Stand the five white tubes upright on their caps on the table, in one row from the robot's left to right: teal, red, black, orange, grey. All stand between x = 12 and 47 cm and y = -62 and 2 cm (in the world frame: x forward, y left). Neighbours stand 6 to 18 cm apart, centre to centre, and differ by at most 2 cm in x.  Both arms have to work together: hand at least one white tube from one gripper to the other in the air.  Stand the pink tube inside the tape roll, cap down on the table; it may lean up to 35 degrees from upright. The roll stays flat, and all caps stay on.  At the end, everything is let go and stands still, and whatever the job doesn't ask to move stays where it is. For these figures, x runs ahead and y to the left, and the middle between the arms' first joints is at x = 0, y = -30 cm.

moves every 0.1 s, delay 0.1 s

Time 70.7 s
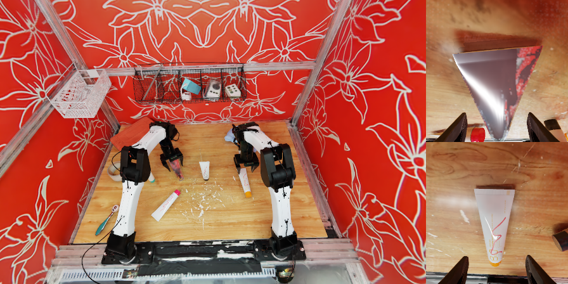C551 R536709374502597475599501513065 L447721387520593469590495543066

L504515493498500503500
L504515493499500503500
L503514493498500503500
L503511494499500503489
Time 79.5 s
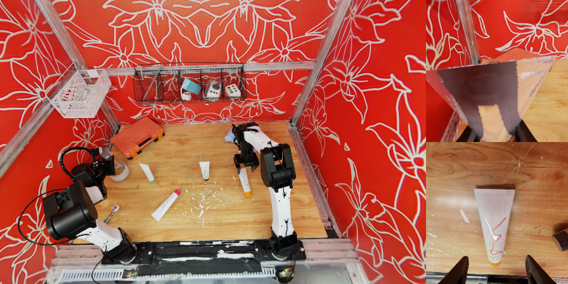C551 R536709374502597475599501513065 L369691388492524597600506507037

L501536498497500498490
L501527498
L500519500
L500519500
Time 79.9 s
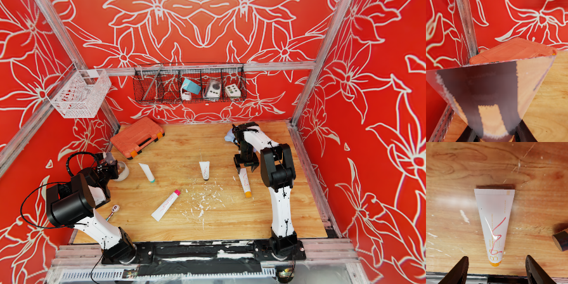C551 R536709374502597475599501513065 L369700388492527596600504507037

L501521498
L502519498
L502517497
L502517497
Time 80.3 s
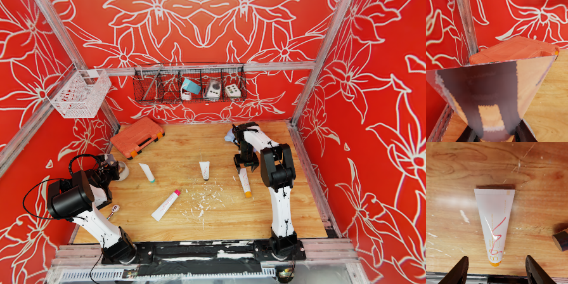C551 R536709374502597475599501513065 L369703389492526596600505507037

L502516497
L502517497
L503518496497501499490
L503518496497501498490
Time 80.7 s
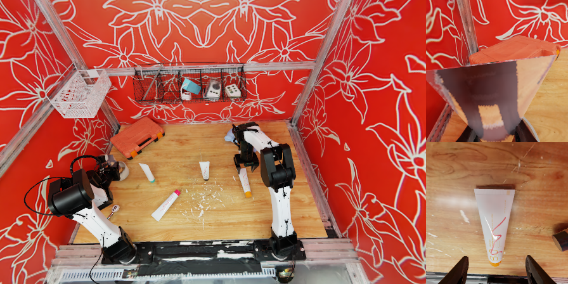C551 R536709374502597475599501513065 L369705389492525597600505507037

L503517496497500498490
L503517496497500498490
L502516496497500499490
L502515496497500499490
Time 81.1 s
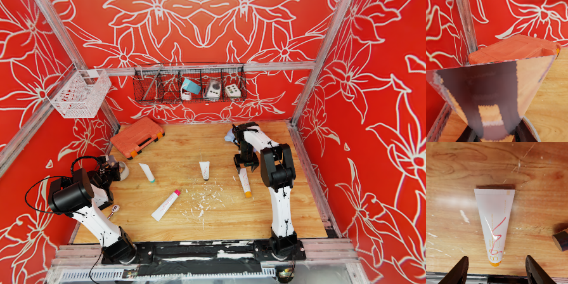C551 R536709374502597475599501513065 L369706389492525597600505507037

L502515496497500498490
L503514496497500498490
L503514495496500498490
L502512496497500498490
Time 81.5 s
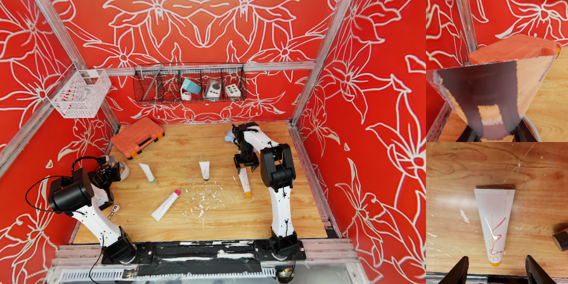C551 R536709374502597475599501513065 L369707389492525596600505507037

L501508498
L501507498
L501507498
L501507497497500499490
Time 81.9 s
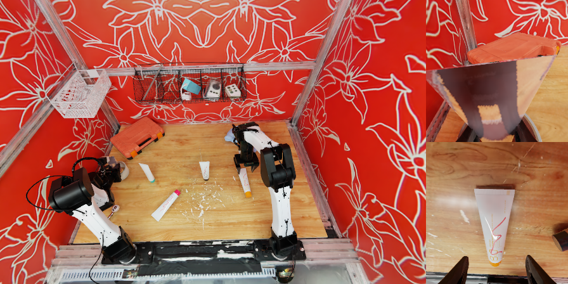C551 R536709374502597475599501513065 L369708389492525597600505506037

L501507498497500499490
L501507498497500499490
L501507498497500499490
L501507498497500499490
L501507498497500499490
L501506498497500499490
L501506498497500498490
L501506498497500498490
L501506498497500498490
L501506498
R499502495498500500500 L500503499499500499535
R499504490497500500500 L500500501500500500535
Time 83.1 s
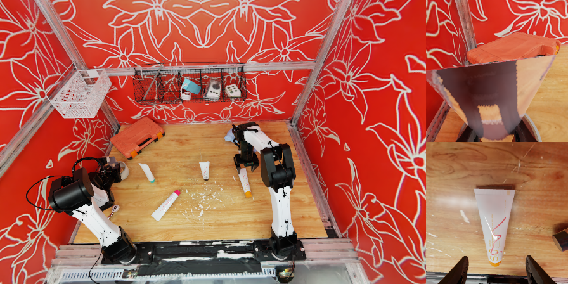C551 R536709374502597475599501513065 L369708389493525596600505506039

R499510486496500500500 L500499501501500500529
R499515484495500499500 L500492504504500502500
R497516489 L500492504504501502500
R496517493499501500500 L500492504504501502500
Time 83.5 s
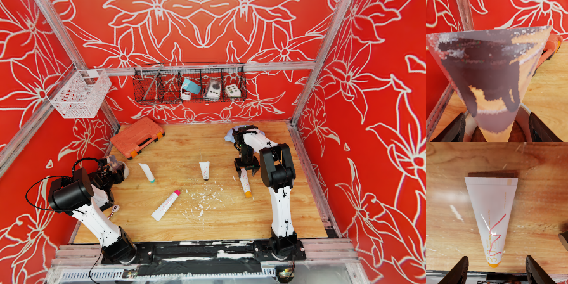C551 R537713370503595469599501513065 L369710388493529596600503507070

R496517495 L500489497504500503500
R497517496 L501486490503499503500
R497515497 L501476479503498503500
R496513498 L499467474503497503500
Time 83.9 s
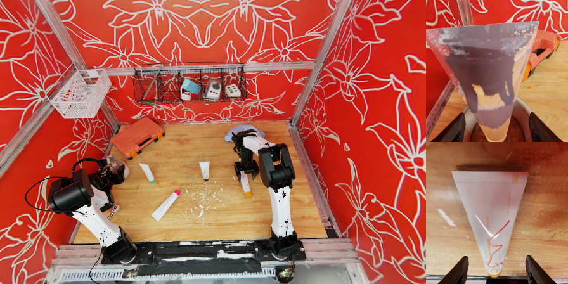C551 R537718367504595468599500512065 L370710385493530595600502507070

R496511499 L496459476505497505500
R496507500 L496461490508499506500
R496506499 L499465494508501505500
R496506499 L501469495507503504500
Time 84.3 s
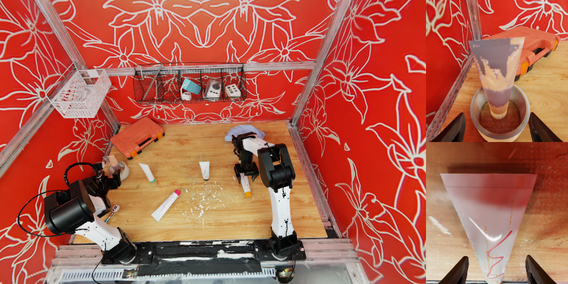C551 R537720367504595469599500512065 L370705376489533594599502511070

R497506498 L501465494508503505500
R497505498 L500462497509504506500
R497505498 L501466499508504506500
R497504498 L501472501507504505500
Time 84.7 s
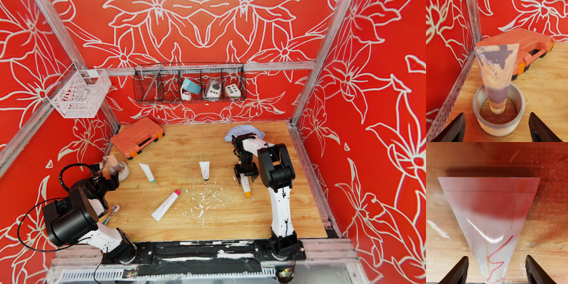C551 R537721367504595469599500512065 L370701373490533594599501510070

R497505498 L500472501508504506500
R497505498 L499470501509503506500
R497506497 L498468501509503507500
R497505497 L499467502510503507500
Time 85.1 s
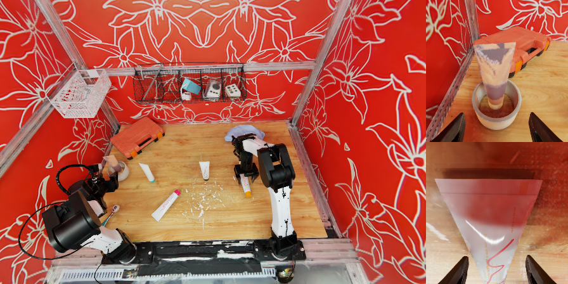C551 R537722367504595469599500512065 L371700371492534594600500509070

R497505497 L499470504509503507500
R497505497 L498473505509503507500
R497504497 L498474506509502507500
R496503498 L496473507510502508500
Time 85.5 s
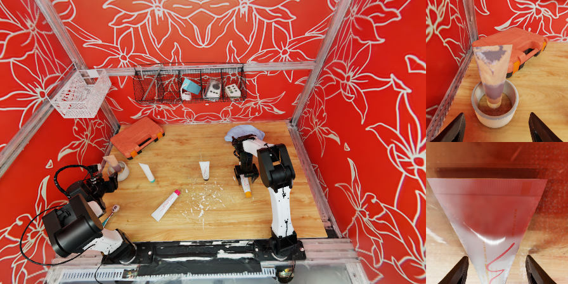C551 R538723366504595469599500512065 L372700370494534594600499507070

R496502499 L496472507510501508500
R496502498 L496472507510501508500
R497502499499500501486 L496473507510501508500
R497502498499500501486 L496476506509501507500
